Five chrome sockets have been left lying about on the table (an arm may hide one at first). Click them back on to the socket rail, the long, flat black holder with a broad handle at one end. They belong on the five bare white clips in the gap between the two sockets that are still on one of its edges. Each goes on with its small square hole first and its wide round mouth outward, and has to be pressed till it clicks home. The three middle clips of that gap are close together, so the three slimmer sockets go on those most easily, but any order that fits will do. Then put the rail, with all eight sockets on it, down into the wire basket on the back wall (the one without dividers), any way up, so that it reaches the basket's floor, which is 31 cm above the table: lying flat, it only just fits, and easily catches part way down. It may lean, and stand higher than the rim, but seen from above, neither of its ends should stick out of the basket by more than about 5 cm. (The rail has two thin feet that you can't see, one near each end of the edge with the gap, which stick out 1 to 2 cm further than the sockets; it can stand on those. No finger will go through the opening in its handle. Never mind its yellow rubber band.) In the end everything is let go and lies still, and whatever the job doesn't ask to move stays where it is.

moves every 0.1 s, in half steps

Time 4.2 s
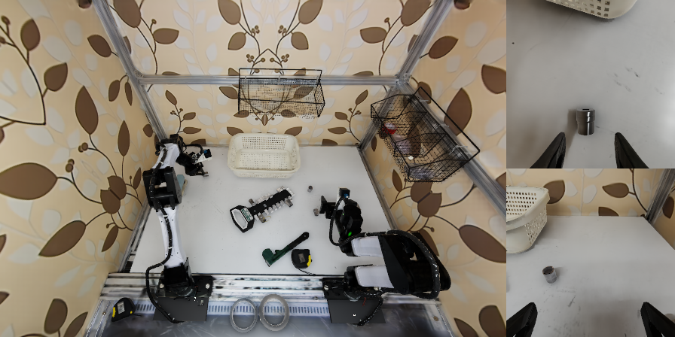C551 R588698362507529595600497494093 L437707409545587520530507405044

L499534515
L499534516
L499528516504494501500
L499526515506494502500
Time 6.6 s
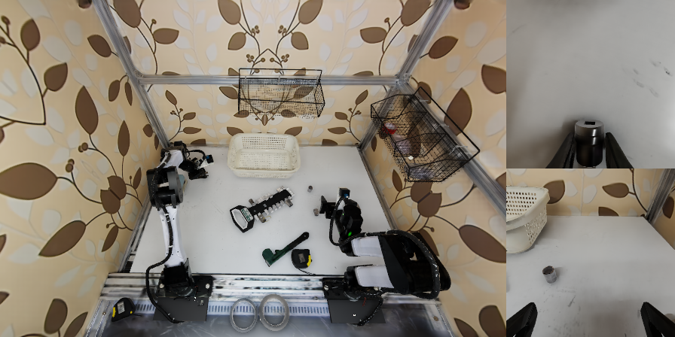C551 R588698362507529595600497494093 L437719411545587523533508406024

L500500500500500500483
L500500500500500500488
L500500500500500500488
L500500500500500500487
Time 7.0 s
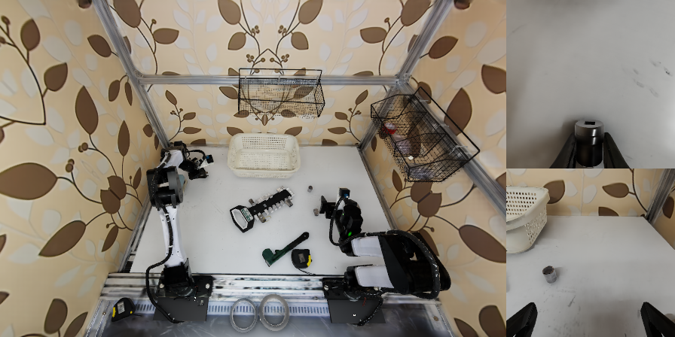C551 R588698362507529595600497494093 L437719411545587523533508406022

L501474498
L501446496
L515434473498490499490
L530424455501480498490
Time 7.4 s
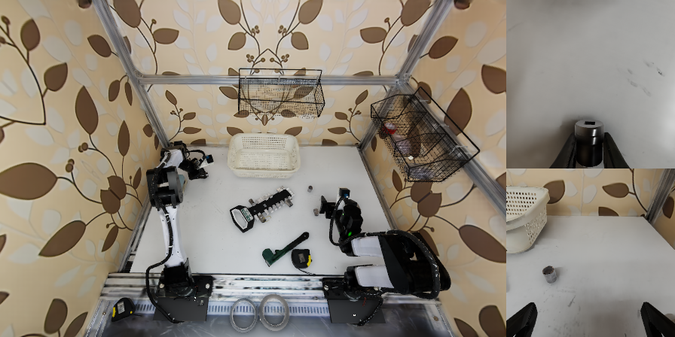C551 R588698362507529595600497494093 L437718410545587521534505406022

L529428459504480499490
L534420467513474500490
L534426475518468502490
L537438458515464501490
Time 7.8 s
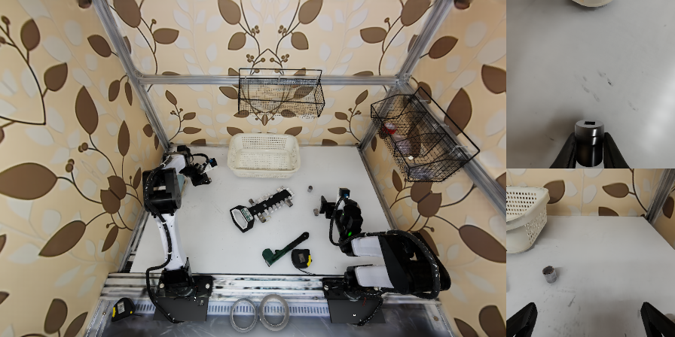C551 R588698362507529595600497494093 L444714396542588521546499411022

L539438458515462501490
L539436467517460499490
L537438466517458499490
L537440464517456499490
